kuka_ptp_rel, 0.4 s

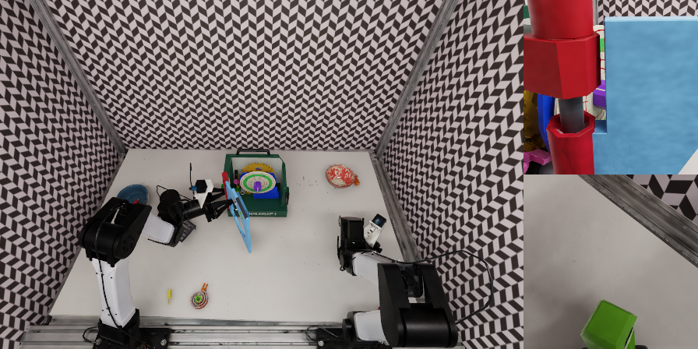R joints 0 80 21 8 40 30, 280 -414 48, 47 -65 -60, -74 -66 12, 20. L joints -15 118 44 75 50 -1, 401 62 137, 41 -91 1, -91 -41 1, 42. Camera -109 -52 870, 64 0 -77, 0 -100 0

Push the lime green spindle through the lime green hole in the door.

R: PTP_REL {A1 1.10, A2 -9.63, A3 4.21, A4 -17.61, A5 -5.59, A6 -8.00}
R: GRIP(0.0)
L: GRIP(0.0)
